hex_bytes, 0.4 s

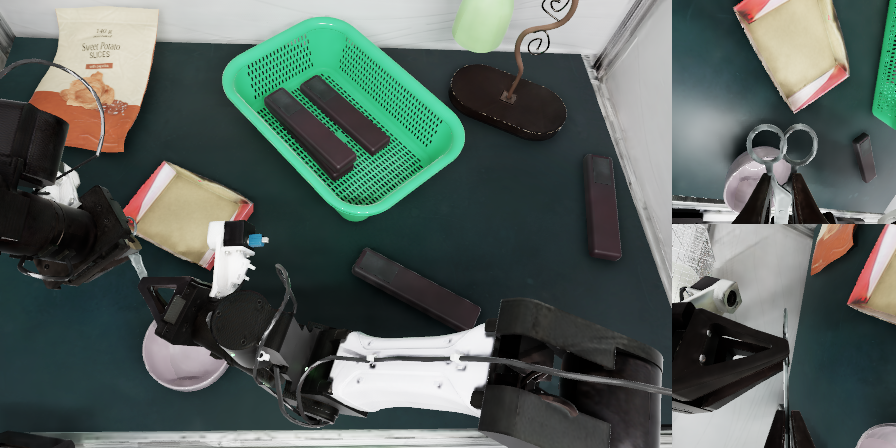R -189 570 211, -85 19 49, 32 92 20, 3. L -225 561 255, 26 93 27, 78 -37 50, 17. Camera 728, 4 88 47, 100 -5 0

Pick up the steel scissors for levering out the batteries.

8057FC7FB8027EF7FBFFF800800800800800800997
